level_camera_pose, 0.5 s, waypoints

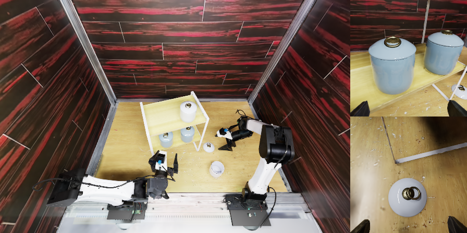R 270 809 434, -76 65 -1, -1 1 100, 86. L -43 673 294, 22 9 97, 98 -4 -21, 85. Camera 876, 0 78 62, 100 0 0
R567702359424565499499501600086 L489668323522509597598496479085

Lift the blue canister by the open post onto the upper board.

R567703358424564499500501600086 L484669324509510599600502491087
